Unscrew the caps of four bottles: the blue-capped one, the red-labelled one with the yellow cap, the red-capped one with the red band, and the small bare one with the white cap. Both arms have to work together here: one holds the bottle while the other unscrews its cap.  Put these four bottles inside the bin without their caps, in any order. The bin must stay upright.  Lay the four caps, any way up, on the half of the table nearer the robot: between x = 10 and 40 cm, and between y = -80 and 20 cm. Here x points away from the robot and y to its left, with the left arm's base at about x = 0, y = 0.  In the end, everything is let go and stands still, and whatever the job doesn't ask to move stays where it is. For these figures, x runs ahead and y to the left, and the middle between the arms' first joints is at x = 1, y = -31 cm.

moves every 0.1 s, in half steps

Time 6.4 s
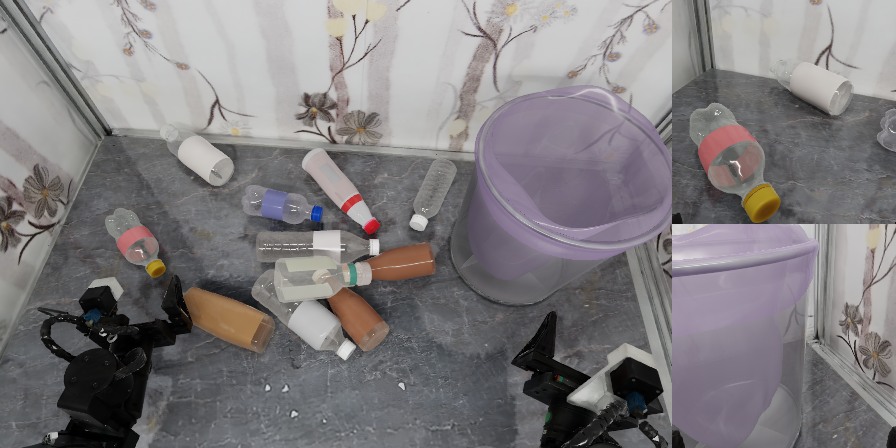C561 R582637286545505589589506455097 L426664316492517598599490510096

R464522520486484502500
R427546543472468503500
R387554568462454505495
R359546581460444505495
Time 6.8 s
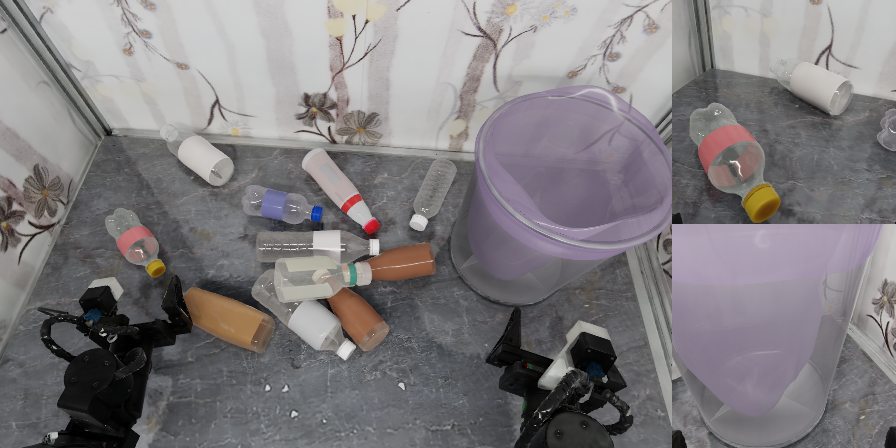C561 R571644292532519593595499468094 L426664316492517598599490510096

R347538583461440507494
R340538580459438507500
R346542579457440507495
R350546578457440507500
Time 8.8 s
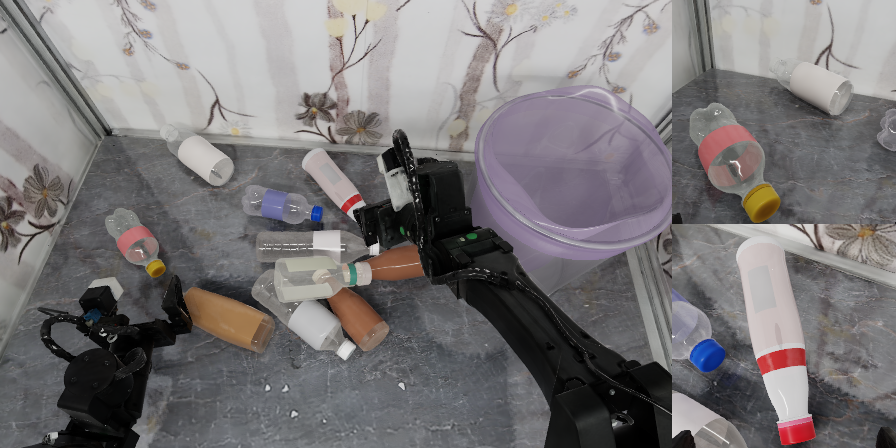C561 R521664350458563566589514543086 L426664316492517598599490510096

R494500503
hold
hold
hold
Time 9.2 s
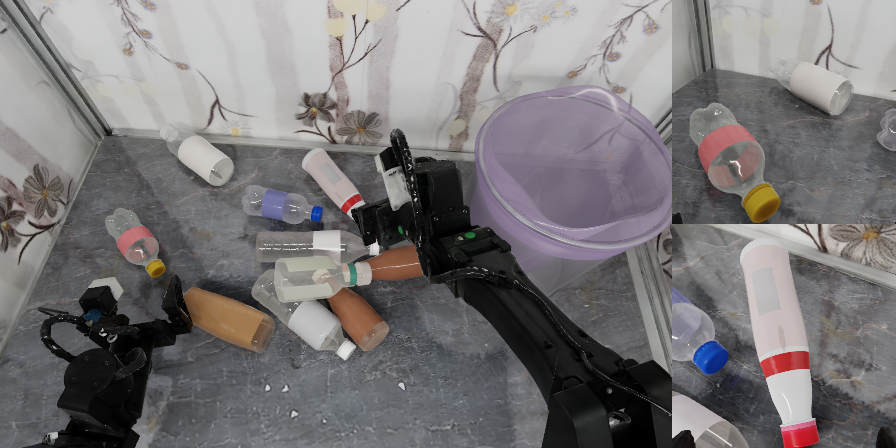C561 R520664350458563566589514543086 L426664316492517598599490510096

hold
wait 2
R488518520498500502494
R474538537497498506494
R462554553495498509500
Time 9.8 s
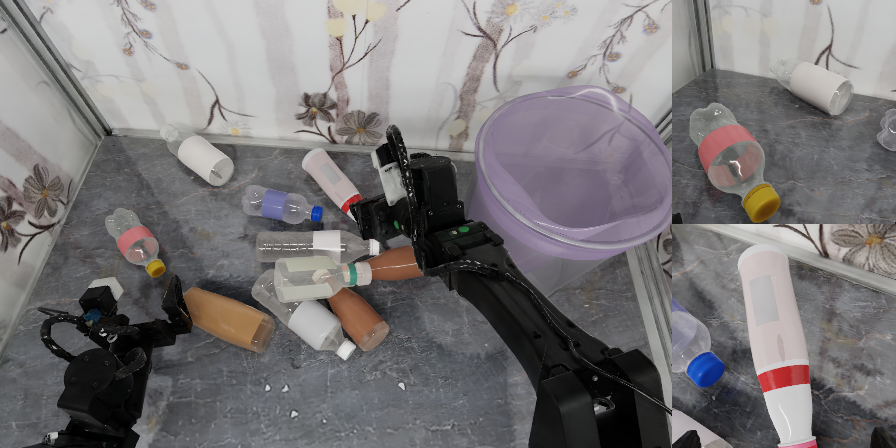C561 R518667355457562565588515544081 L426664316492517598599490510096

R472546532495498507500
R470540532495498507500
R466532538497500508500
R462528553499500510500
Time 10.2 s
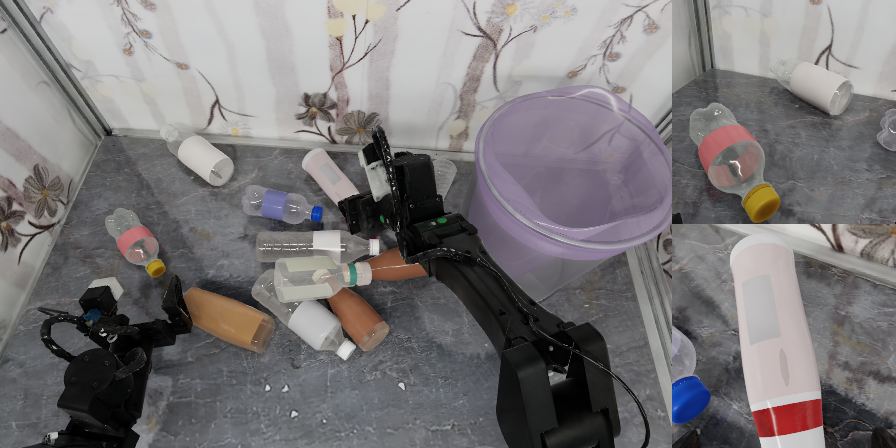C561 R513674362454562564587518545081 L426664316492517598599490510096

R472532534497500506500
R479538523495502505500
R482532520494502503500
R481522524
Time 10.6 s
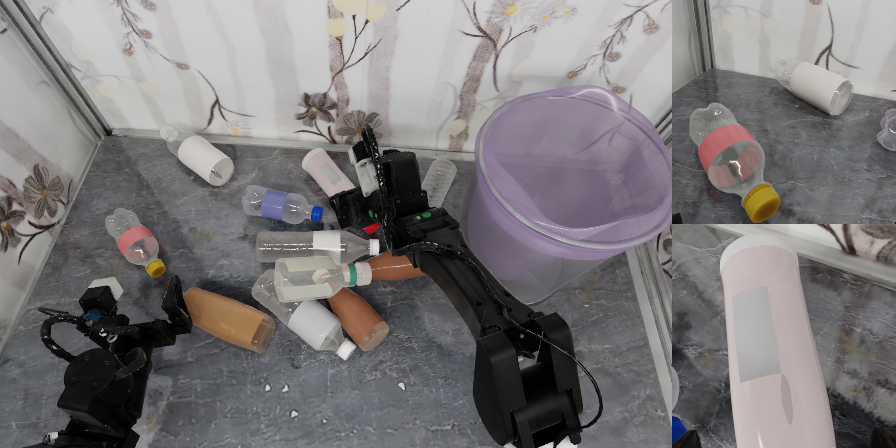C561 R509680367453561563587519546081 L426664316492517598599490510096

R484520522
R490522513
R493520511
R495518509
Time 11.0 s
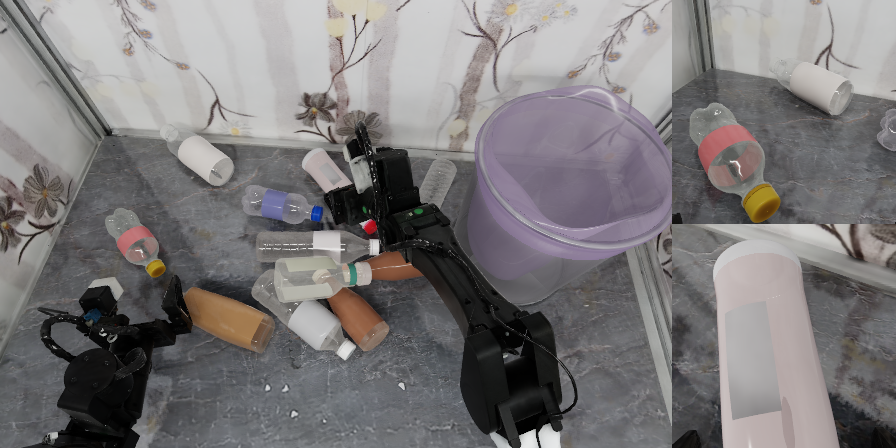C561 R507683371452561563587520546081 L426664316492517598599490510096

R495516509
R493516509
R493518509
R497514504
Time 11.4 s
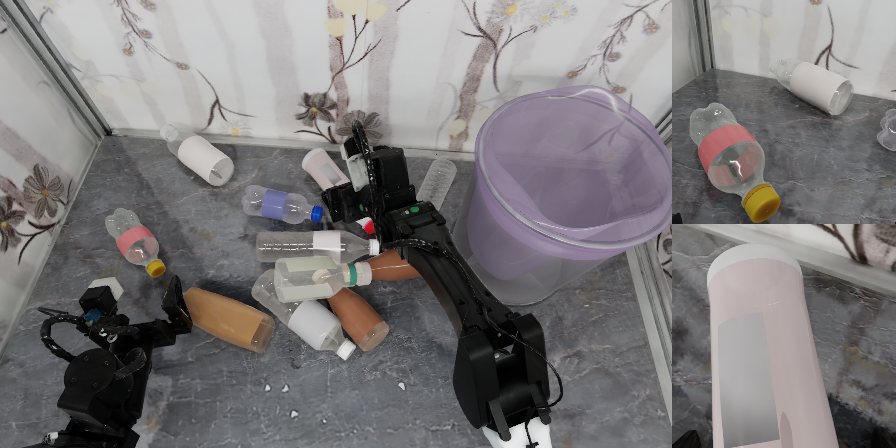C561 R506684373452561563586520546081 L426664316492517598599490510096

R500514500
R502508498
R502504500
hold
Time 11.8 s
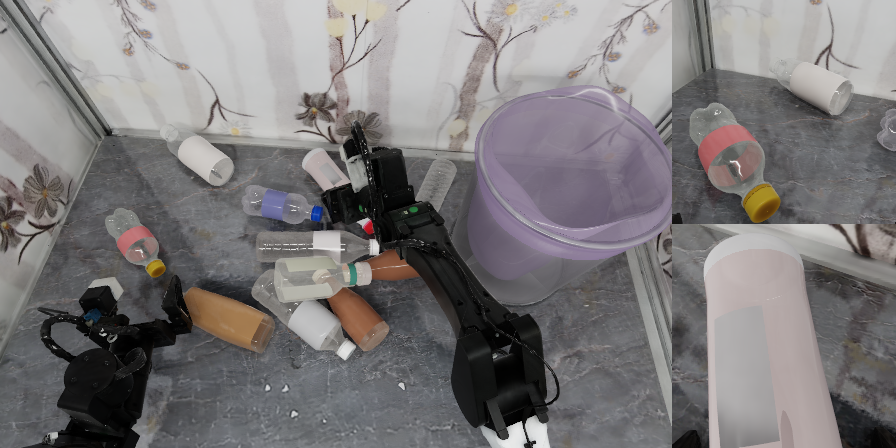C561 R506685372452562563586520546081 L426664316492517598599490510096

hold
hold
hold
R500502502500502500460
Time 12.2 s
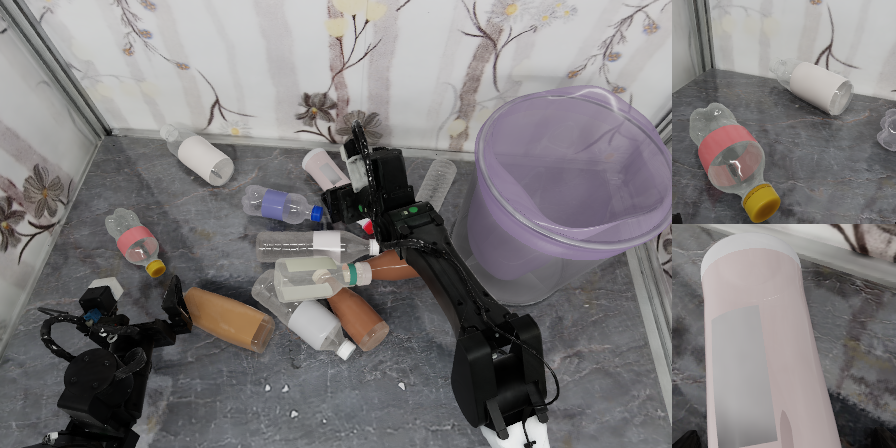C561 R506685372453562563587521545071 L426664316492517598599490510096

R500502500500502500460
R500502500500500500460
R502502500500500500460
R500502500500500500460
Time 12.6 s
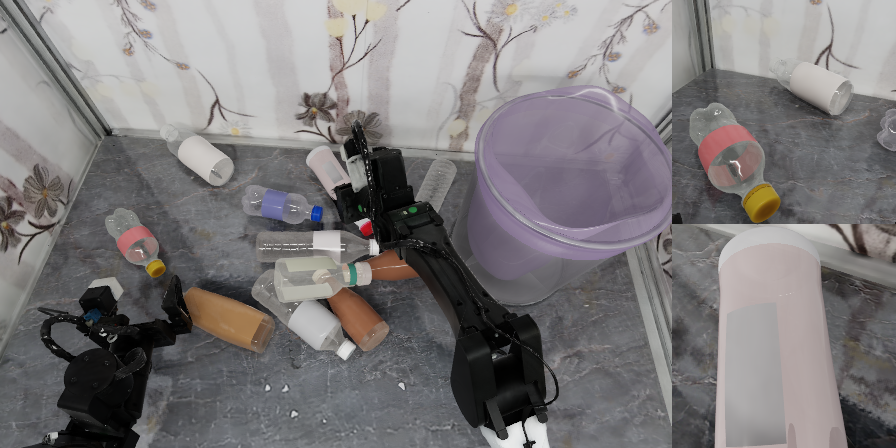C561 R506685372453562563587521544041 L426664316492517598599490510096

R500502500500500500460
R502502500500500500460
R500476502504500502490
R500450502508500501490
R499408506515500504490
R499364508521500508490
R499284526533518536490
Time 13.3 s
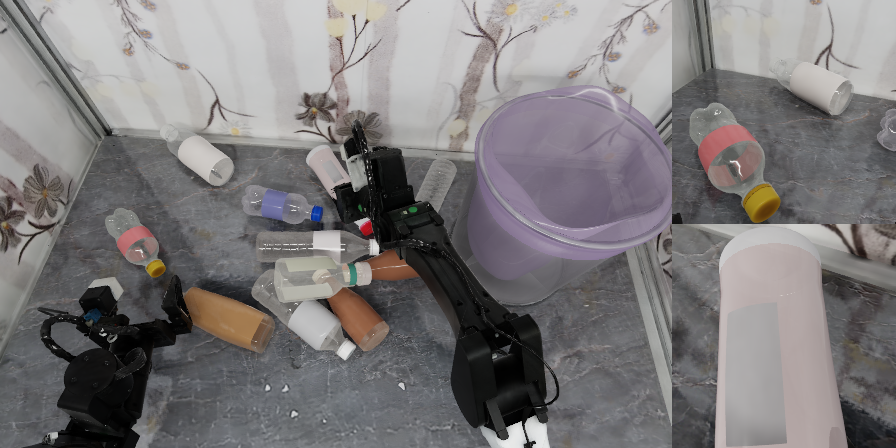C561 R506683373453561564587522544041 L426664316492517598599490510096

R501206546544536563490
R501198526535556590490 L527538477473516511491
R504222498523566608490 L555576451444532523491
R504286453504570620490 L587530439452548524479
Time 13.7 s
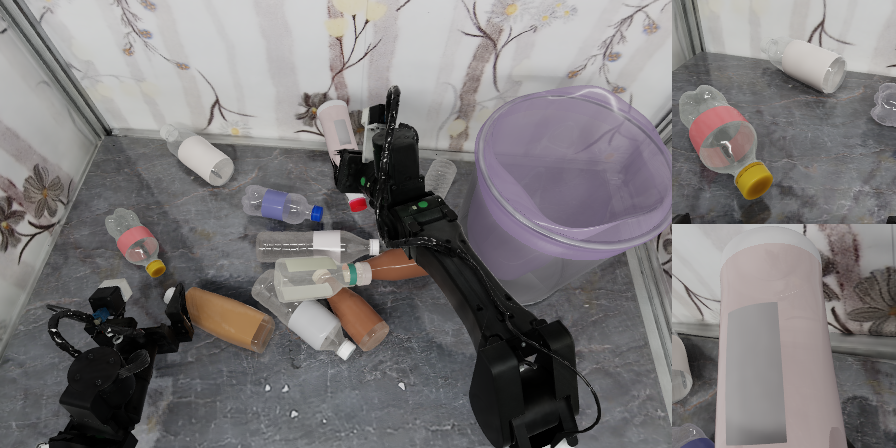C561 R506657374455542579584550521041 L430666313498527596600495503084

R505328437497572627490 L609480437467556524483
R509352420498574631490 L615438438480558520476
R518358413500576635490 L616418442486558518484
R531340406511578640490 L609418437486558520482
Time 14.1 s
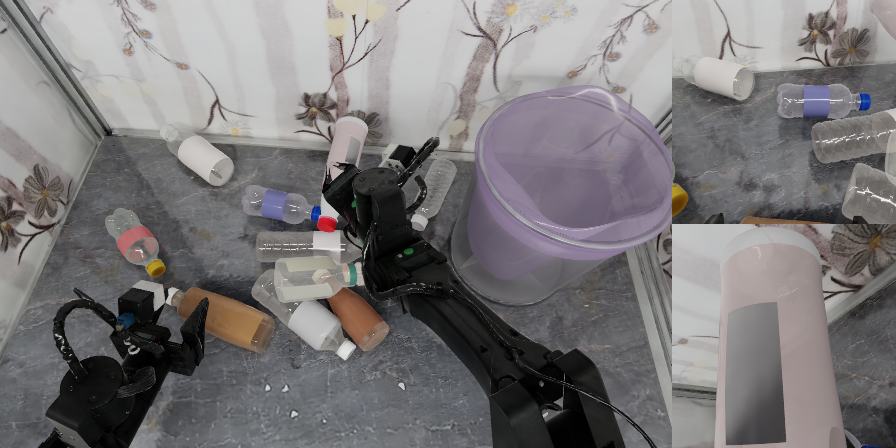C561 R504652358468533589548586485041 L449650305526529592596500473054

R539320405521580643490 L605422433484556520490
R524344398525568628490 L606378441501554512495
R509380390525556612490 L609330451520550500500
R494430402517536578490 L599364486518536498500
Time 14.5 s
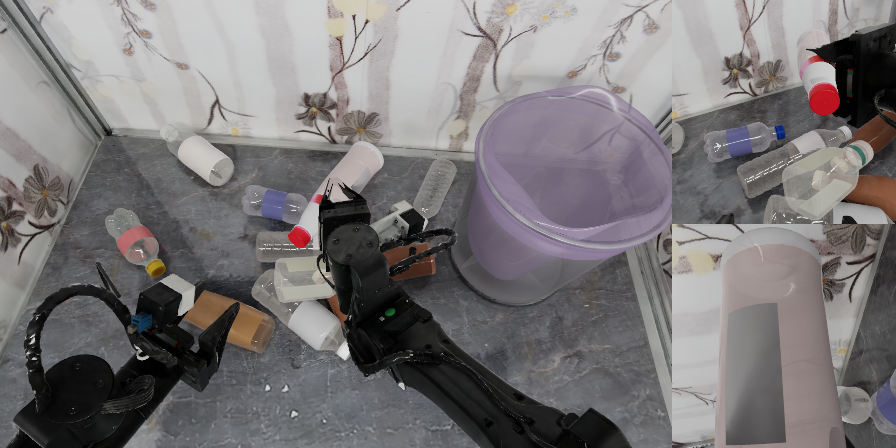C561 R501641341484518597493598481041 L468627298550525583585504447047

R487464421510522551490 L589418518510526501500
R503458459510516533490 L563496537497512508500
R518444482513512523490 L543534537491506511500
R528432495514510516490 L522516517497504506500
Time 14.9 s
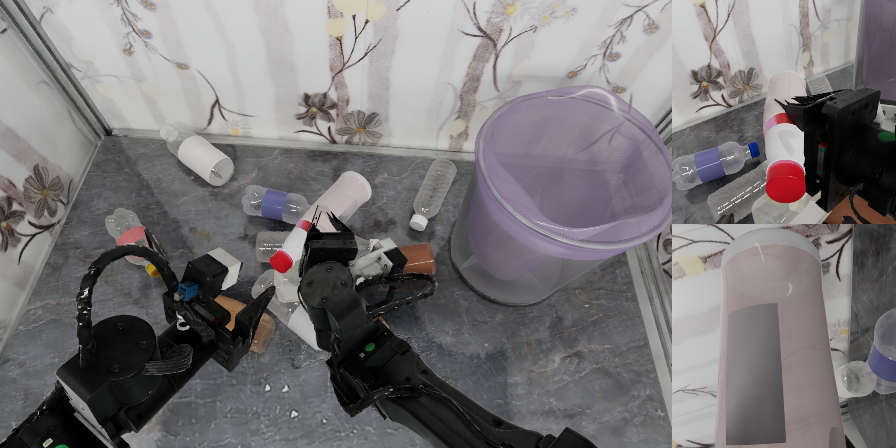C561 R497644333487517598479596480041 L478629303555531578581505441047

R526434495514508512490 L511476505508504499500
R524436495513506510490 L506462501512502497500
R522438495513506509490 L506462501509502495500
R518444498513506507490 L506464501509502495500
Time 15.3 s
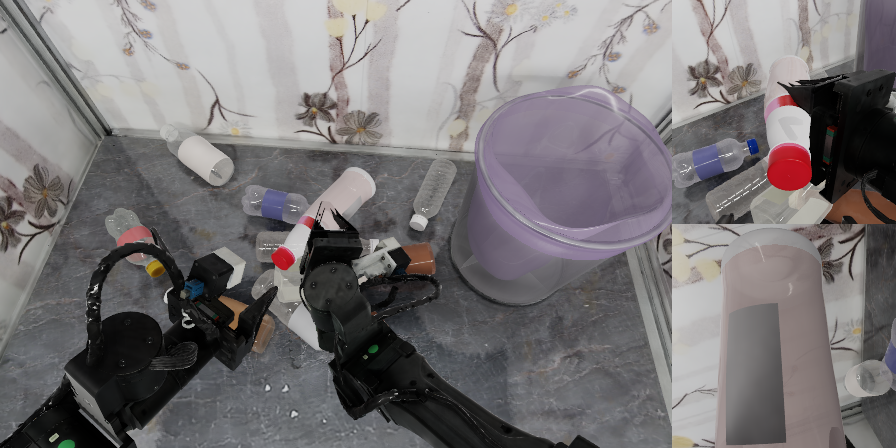C561 R498639333488513598475596484041 L478629303555532577580506441047

R514464500509504505490 L506464501509502495500
R508488503 L504470500510502497500
R504506503 L504478500508502497500
R502512502 L502484500506502497500
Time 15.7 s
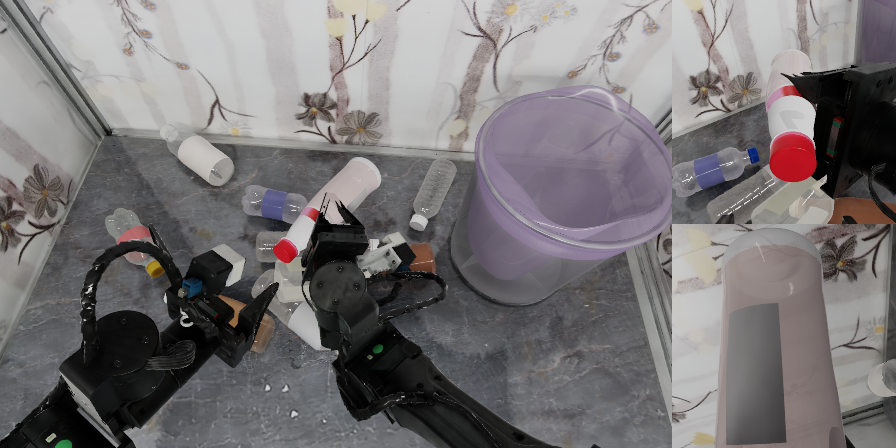C561 R500635333489509599473595488041 L479627303555529578580507440047

R500512502 L500486500
R498510500 L500488500
R498508500 L500492500
R498508500
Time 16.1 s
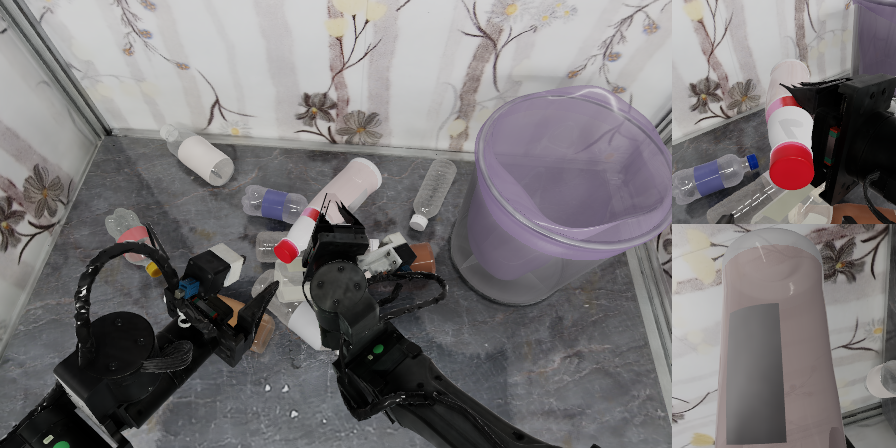C561 R500635333489510599473596488041 L479625303556527578580507440047

R498508500
R498508500
R498508500
R498508500
R498508500 L508514517503500496500
R498508500 L516524530509502493500
R498508500 L520534536509502493500
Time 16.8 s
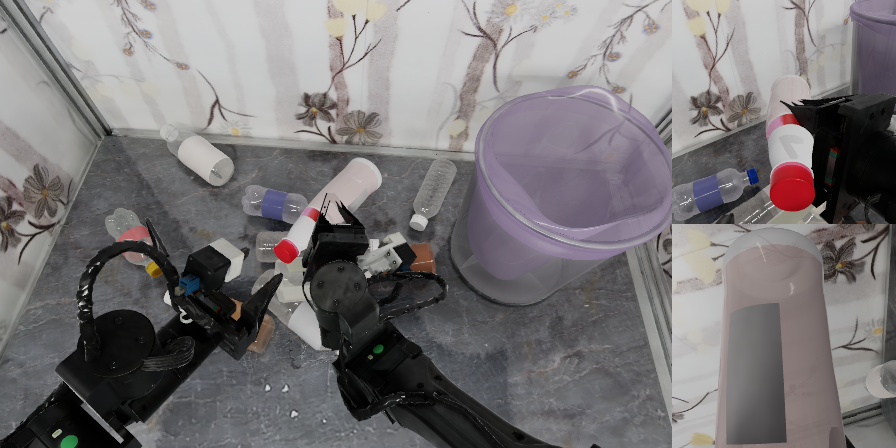C561 R500635333489510599473596488041 L481624305558522579580507440047

R498508500 L518544534
R498508500 L514536531
R498506500 L512522529
R498506500 L511520527
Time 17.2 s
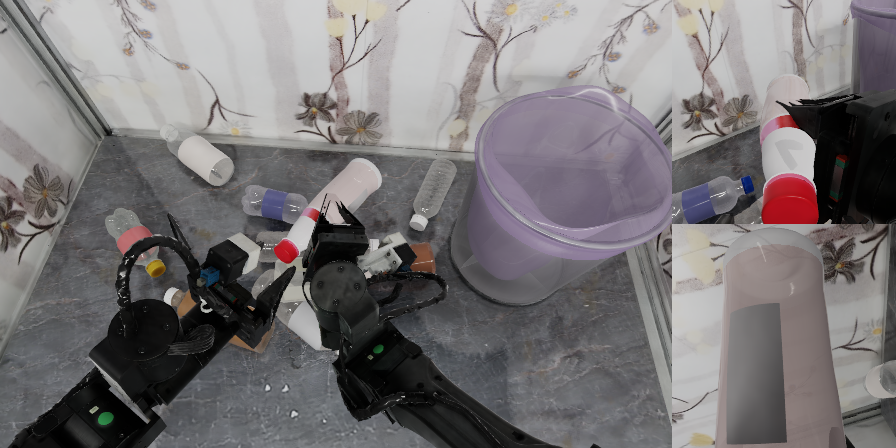C561 R500635333489510599473596488041 L484628309559521578579507439047

R498506500 L509516525
R498504500 L509510523
R498504500 L507508521
R498504500 L507512523
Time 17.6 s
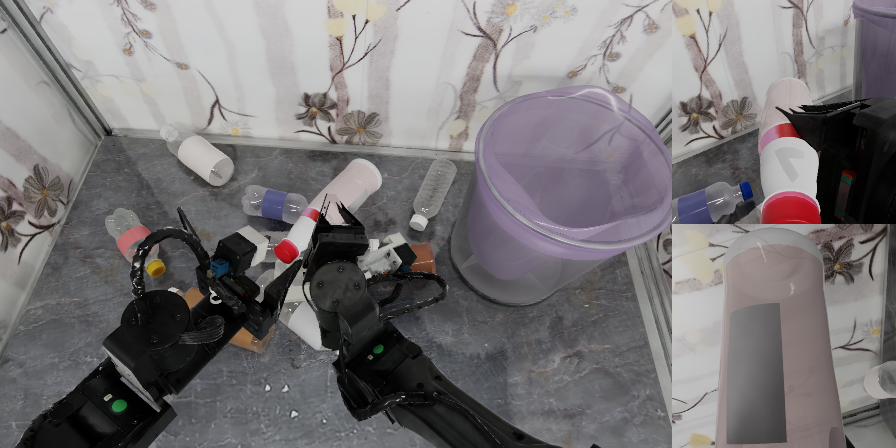C561 R500635333489510599474596487041 L486628312559520578579507439047

R498504500 L506514519
L502514516
L499512510
L499512508
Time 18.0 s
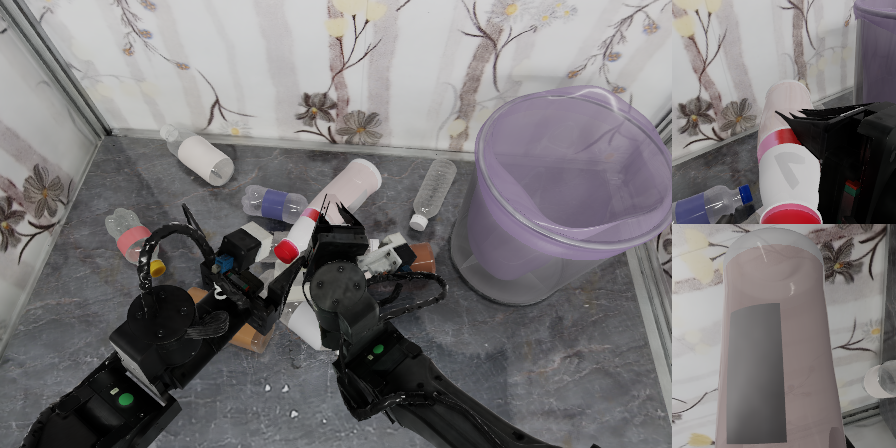C561 R500635333489510599474596487041 L486628313559520579579507439047

L497512508
L497514508
L497514508
L499510506
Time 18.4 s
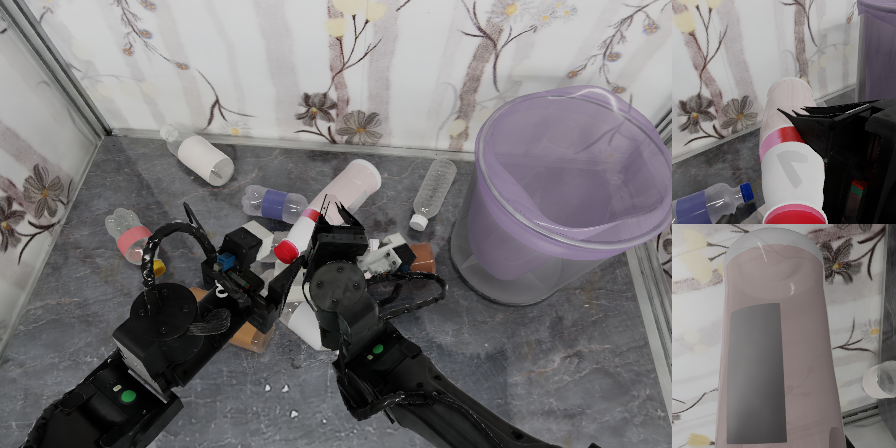C561 R500636333489510599474596487041 L486630314558521579579507440047

L500504502
hold
hold
hold
L500498500500500500460
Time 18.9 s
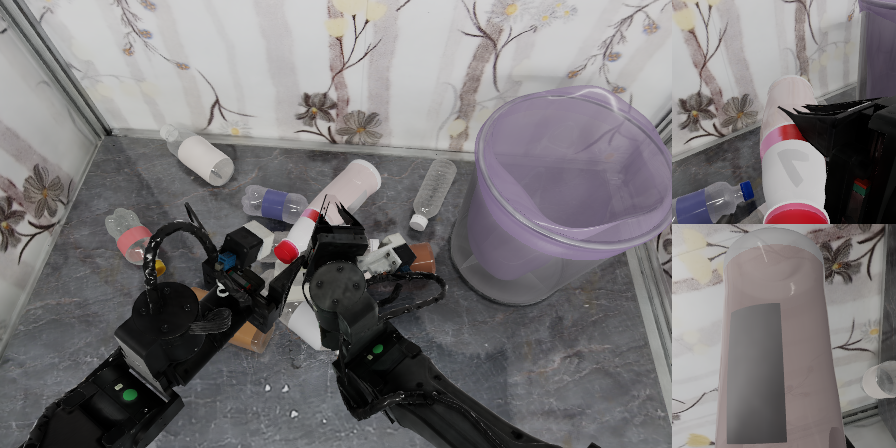C561 R500636333489510599474596487041 L487630314559521578579507439038

L500498500500500500460
L496498502500498500471
L496498502500498500471
L496498500500498500471
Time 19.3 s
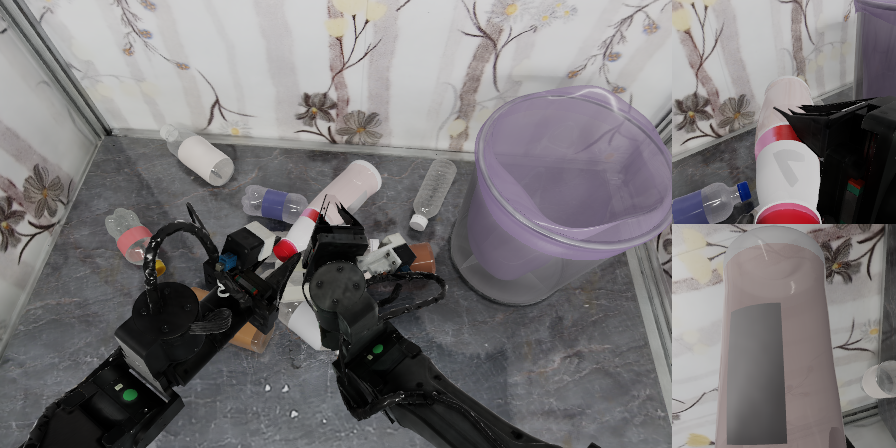C561 R500636333489510599474596487041 L487630314559521578579507439029

L498498500473490461490
L498500500445480424490
L496500500421474393490
L498500500408470374490
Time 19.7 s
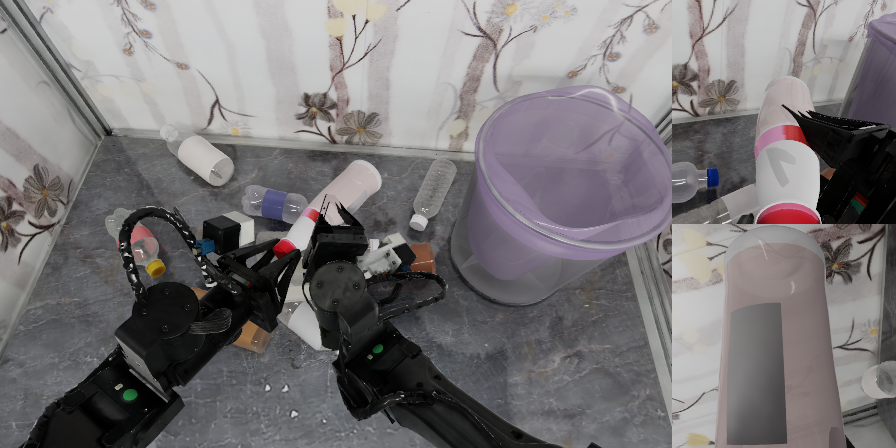C561 R500636333489510599474596487041 L487630314559521578580468449029

L498498500401468367490
L498500500399468363490
L498500500399468361490
L498500500399468361490
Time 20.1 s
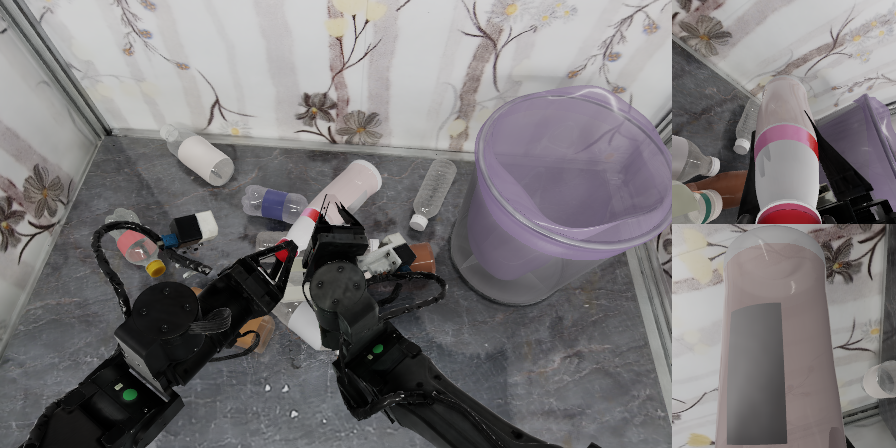C561 R500636333489510599474596487041 L486630314559521578544411491029

L498500500399468361490
L498500500399466361490
L491498491425474398490
R496500498 L484496484454484437490
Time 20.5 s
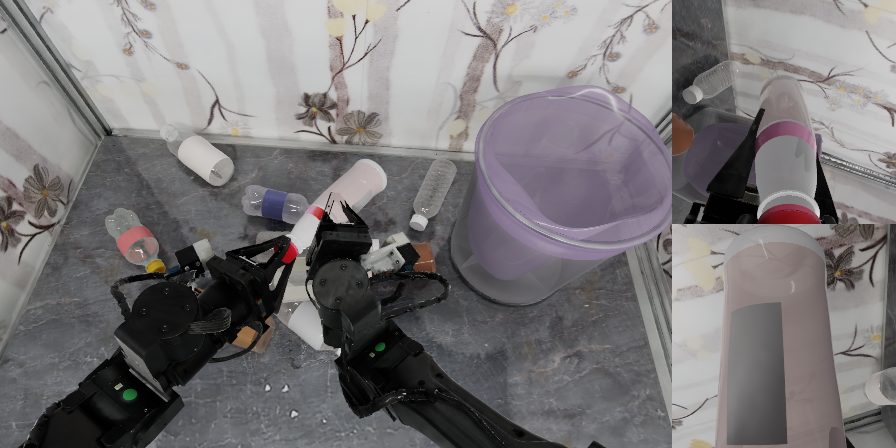C561 R501636334491510599474596488041 L487630314559520578487407534029

R496500498 L484496482476490467490
R496500498 L479496476488494483490
R496502498 L479496476493496491490
L479498474497496494490
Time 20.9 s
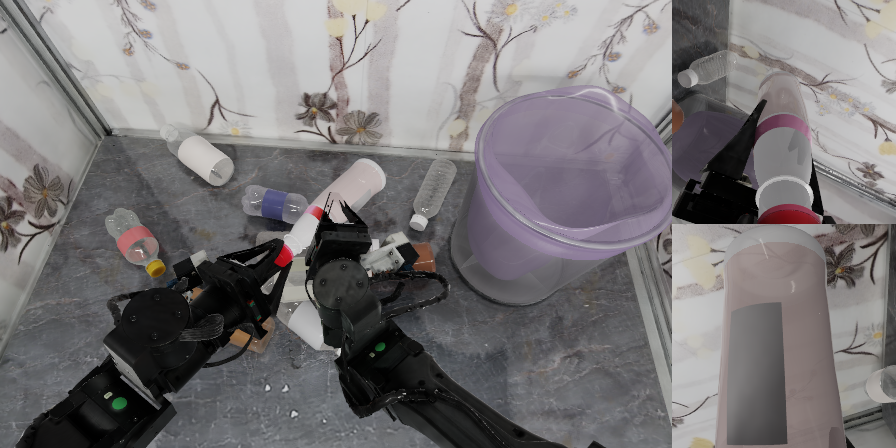C561 R501636334490510599473596488041 L485628312559519578477411539029

L479500476
L479514476494498499490
L481524476492498501490
L483528480490498503490
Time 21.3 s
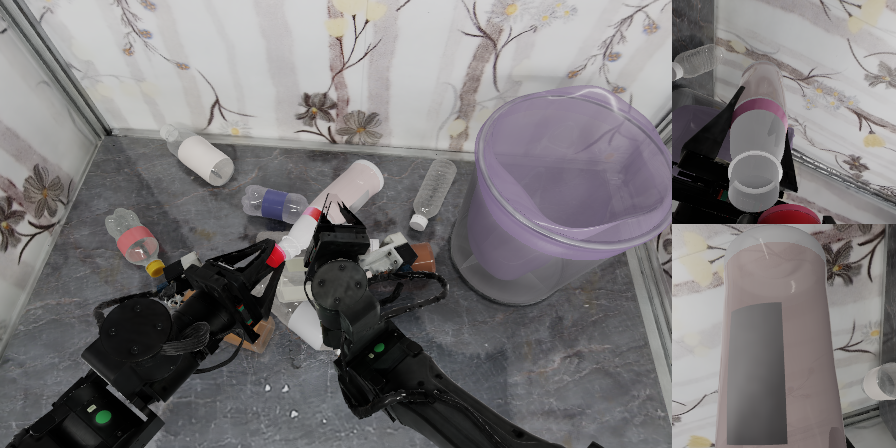C561 R500636333490510599474596487041 L483625309559516579474410536029

L488532483490500503490
L490536487491500505490
L491538489489500505490
L493538489489500505490
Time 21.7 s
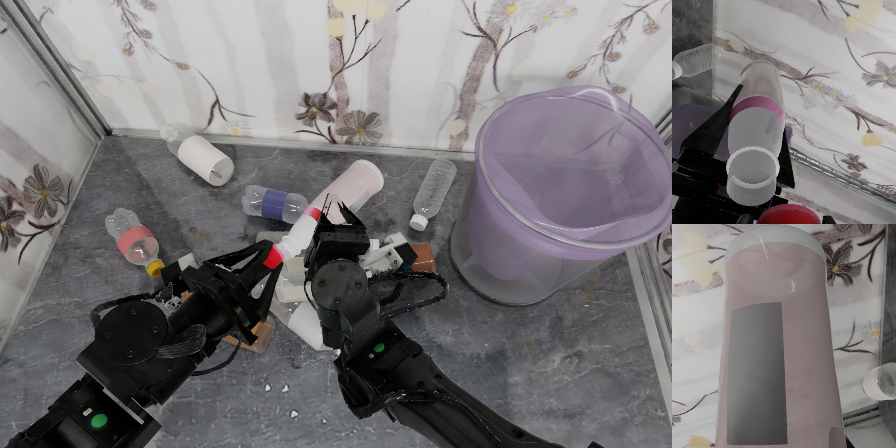C561 R500636333490510599474596487041 L483625309559516579474410536029

L493536489489500505490
L495532489490500503490
L497520492494500503490
L500508496
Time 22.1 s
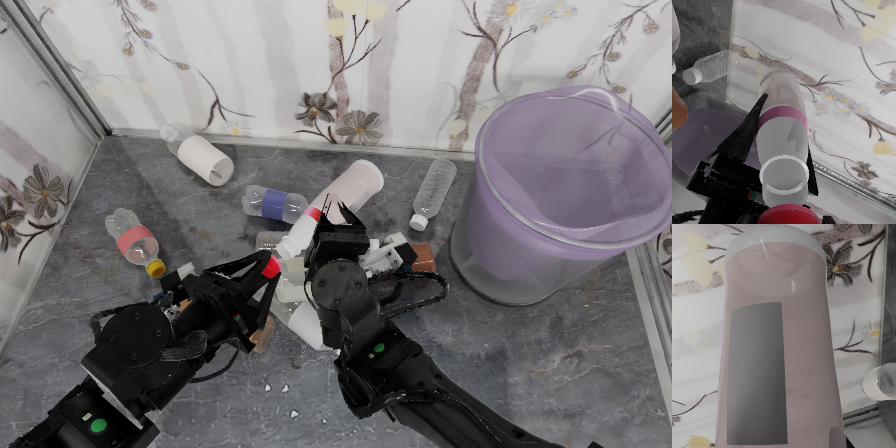C561 R500636333490510599474596487041 L482629308558520579476412540029

hold
hold
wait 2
R519554490459490479490
R538612479416482456490
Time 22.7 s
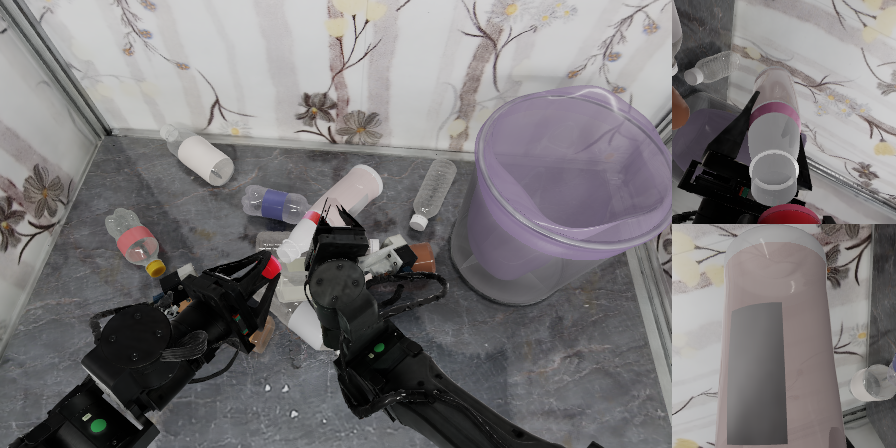C561 R500642333488521597481595477041 L482629308558520579476412540029

R566528480403480461490
R597404484411486480490
R609292505450496506490 L493566473479508527490
R616248512480500520490 L487632445456516554490
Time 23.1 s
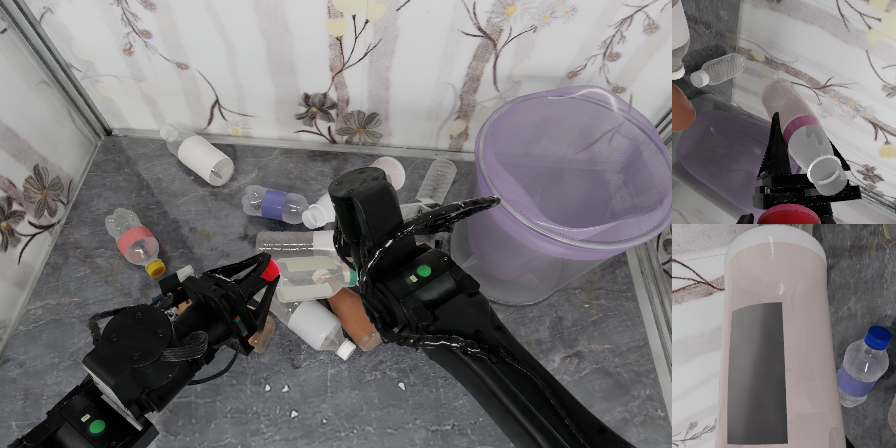C561 R512628339487551585490585447041 L481632306557526578480412544029

R616292480491500523490 L487658425446522569490
R611356454488496522490 L492660412442528573490
R607414433481490522490 L496640412446532571490
R606416429483486528490 L496626416448532567490
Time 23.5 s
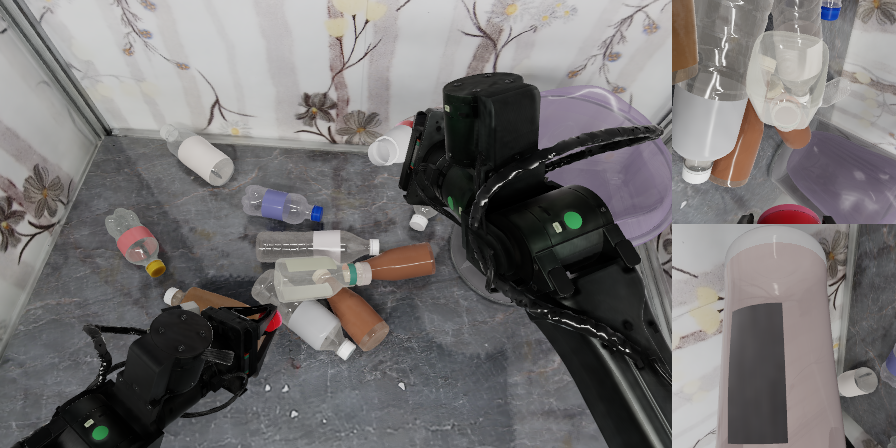C561 R530605339482553583481581444041 L480652295551561560513425565029

R633424450488494534490 L494628416448532567490
R653430470490502537490 L492630412446532569490
R651492496480508533490 L510618430455530560490
R635558514467510528490 L529602452464528549490
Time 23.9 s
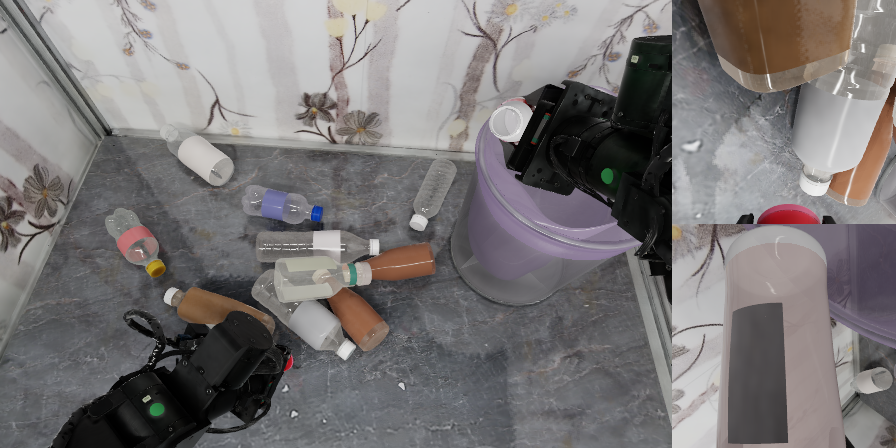C561 R558598338480554582466575442041 L483669285537586536543450575029

R590624528455504526490 L522598465472522538490
R563666535447502525490 L509602471478516533490
R539660522448502520490 L486588469481510526490
R527632509456504517490 L479572472484506522490
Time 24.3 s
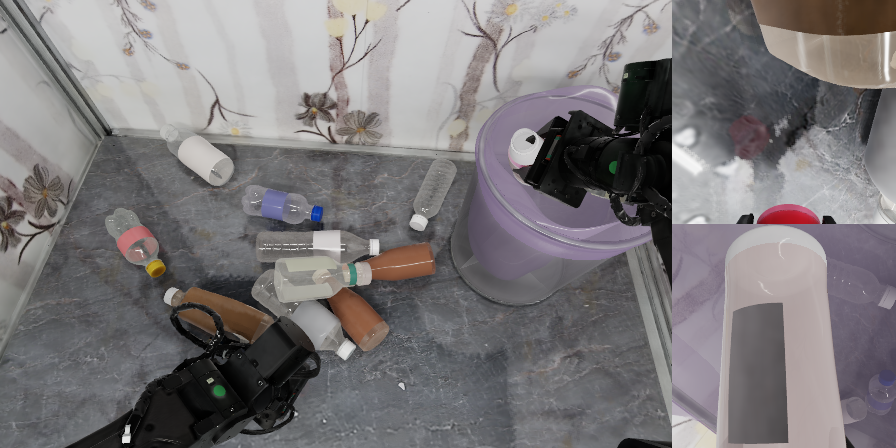C561 R570626344477573564459552425041 L486682281528593523554465576029

R522606495461506513490 L478548481490504515490
R519598492461508511490 L482536484491502513490
R512598501467506508490 L484528486493502511490
R507604509469506508490 L484528488493502511490
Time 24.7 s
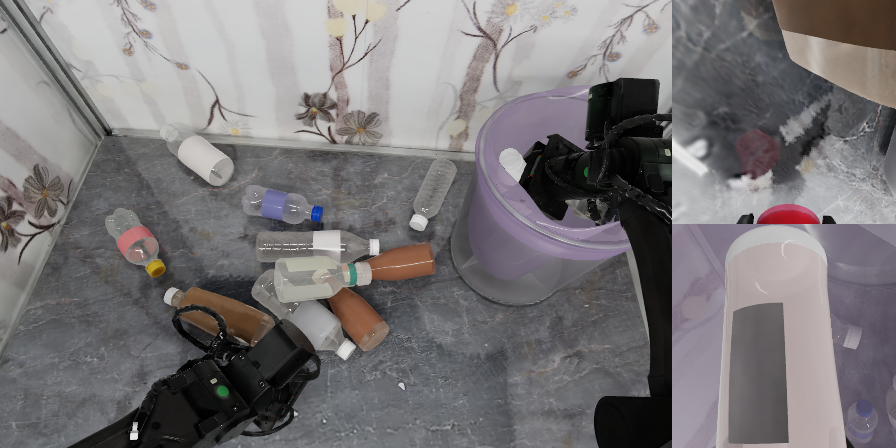C561 R572644346475583550457537418041 L485684280527594523555466576029

R503602506473506507490 L484528486493502513490
R500594502477506507490 L484528486493502513490
R499570490480506504490 L484524486493502511490
R498554486482504504490 L487516490495502509490
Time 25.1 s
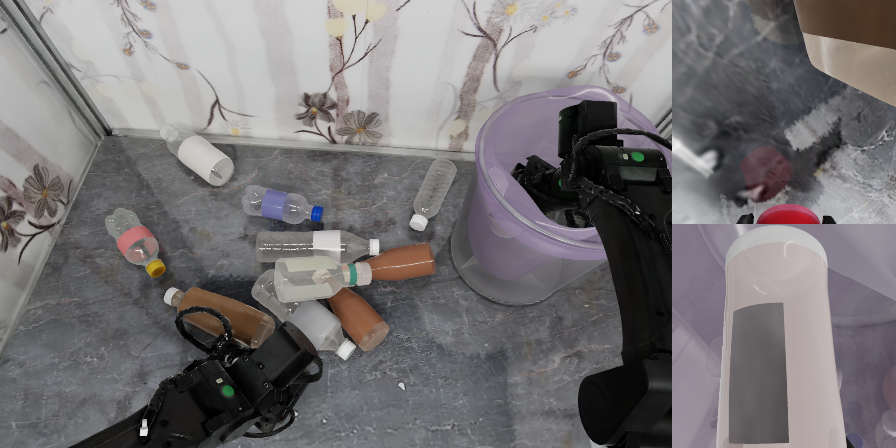C561 R572659346474588540456526414041 L484687279525595521556469576029

R501532490488506503490 L489508491497500506490
R505518491492506503490 L491504495
R503510492494506503527 L496502497498500502517
R503504494494506503527 L498502498498500500517
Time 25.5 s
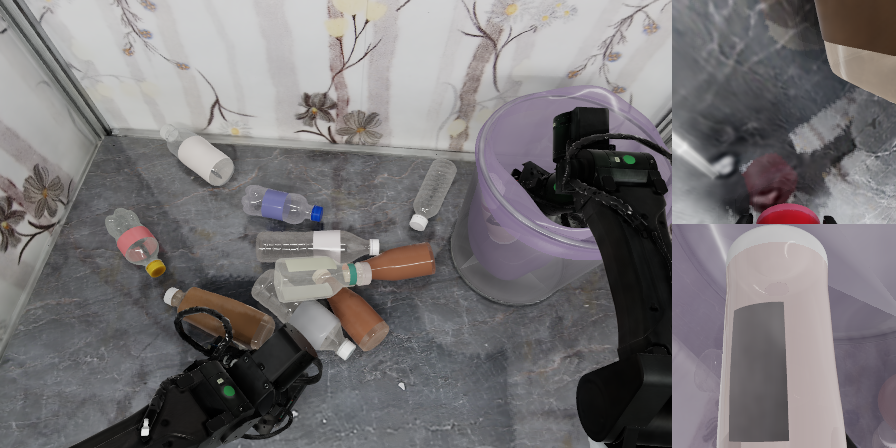C561 R572662346474589538455524414055 L483687279523595520557470577037

R503500494496506502525 L500500498498500500516
R503498494496504502500
R503500494
R503498494
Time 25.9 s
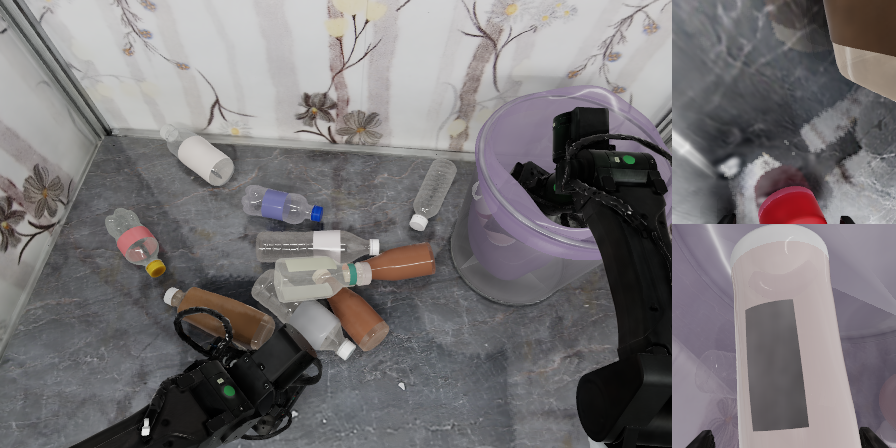C561 R572662346474589538454523414067 L483687278522596519557471577045

R501498494
R520466514517480478500 L484472486493500507500
R539432536541460455500 L466446468486500516500
R533416524547434434500 L482410482491500509500
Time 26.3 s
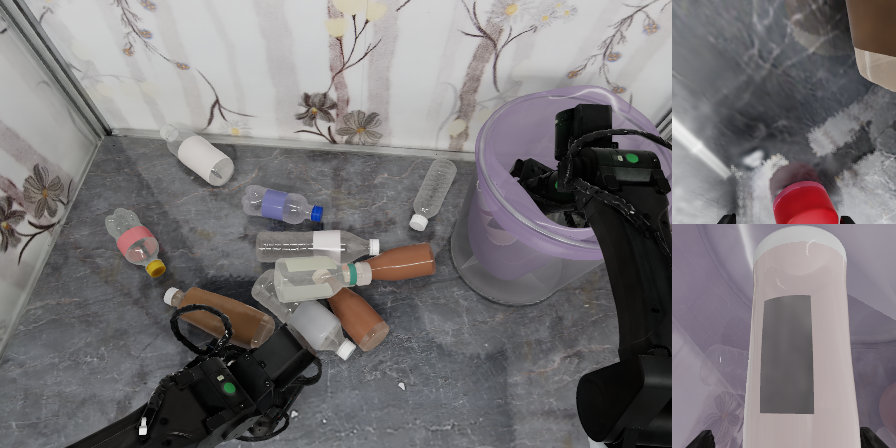C561 R574661347478589541465532412067 L481685277517597515558478578045

R525410503543418420500 L502384500502500498500
R515368492547406408500 L516390512507500489500
R509330495555398403500 L518410512509500487500
R514312484552394399500 L508448503505502491500
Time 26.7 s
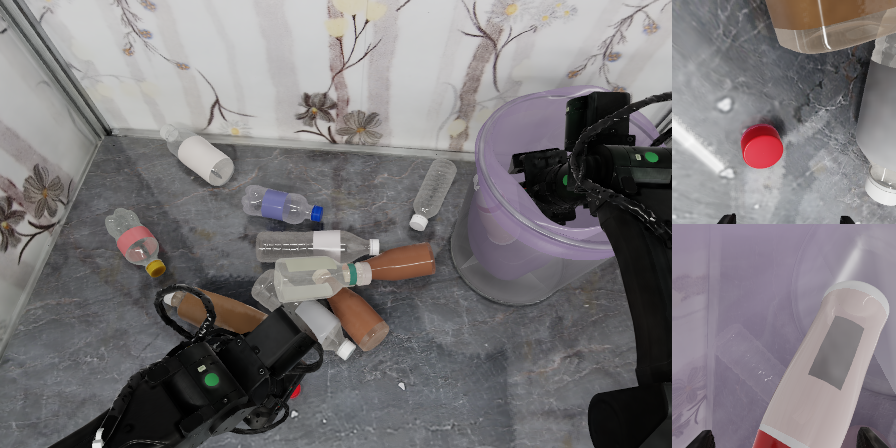C561 R576647346491586550521551416067 L483671279520596519557473577045

R528316466546396396500 L504468498
R526324451539410403500 L504476498
R515330440534422411500 L506476501503500494500
R506348451532444434500 L506476501503500494500
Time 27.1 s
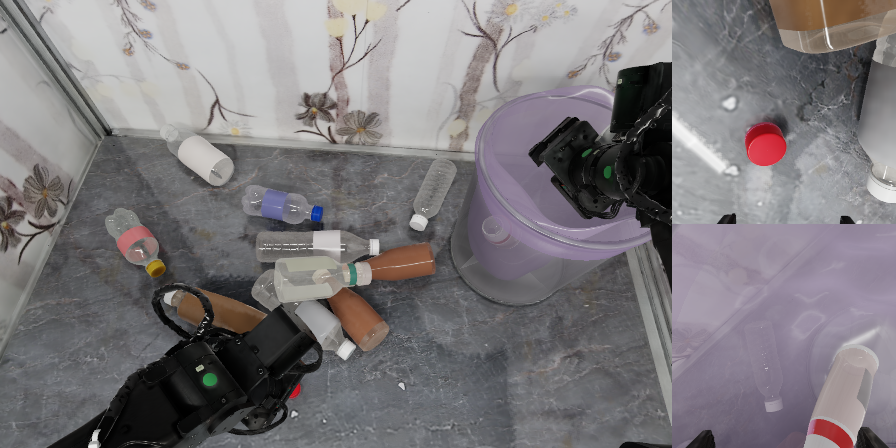C561 R579623340500577564572544446067 L482670278519596518558474577045

R506366463529462452500 L508474503503500494500
R502406480523478471500 L508476503503500494500
R501436490516488482500 L508482503503500494500
R501460492511492489500 L504492500
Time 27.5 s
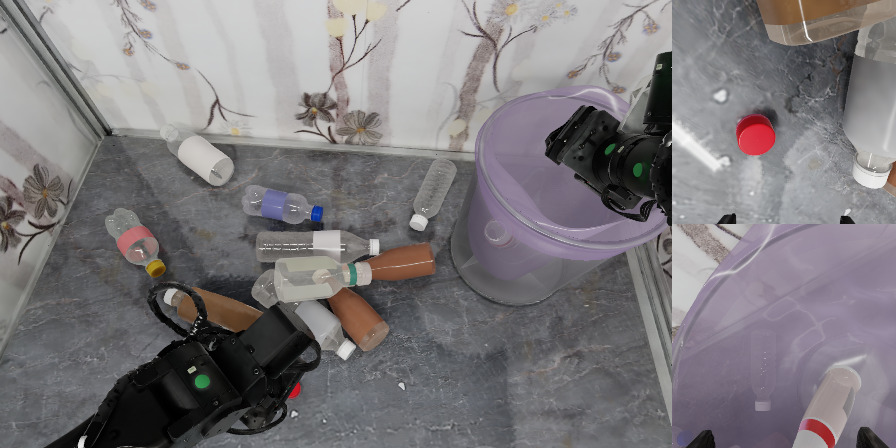C561 R579613337502573569583537458067 L483667279522596520557471577045

R499462494511496491500
R500460496513496492500
R500460496513498494500
R498460496514498496500
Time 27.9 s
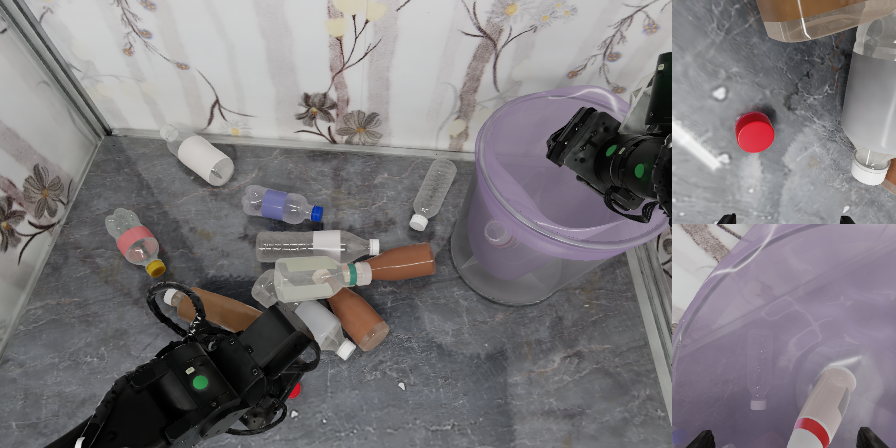C561 R580612337503572569584536459067 L483667279522595520557471577045

R498466498512498497500
R498478502508498499500
R499496506
R499506506
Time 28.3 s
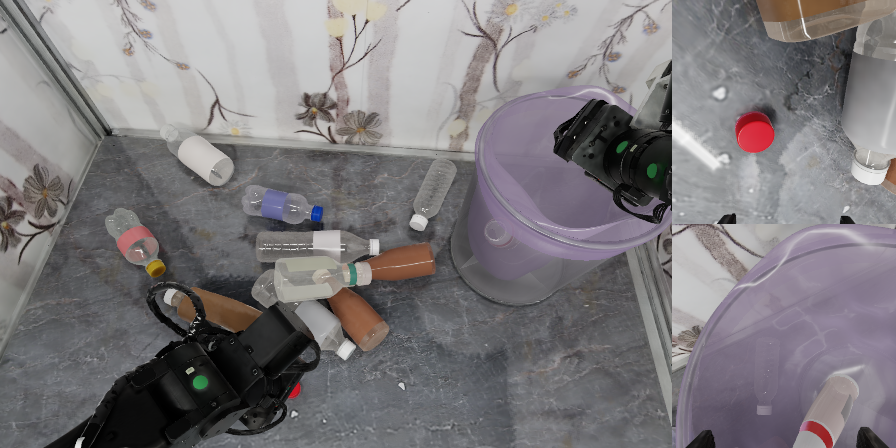C561 R579608336503569573585536462067 L483667279522595520557471577045

R499508506
R501508506
R500510504
R498508504
R500508504
R498508504
R498508504
R500508504
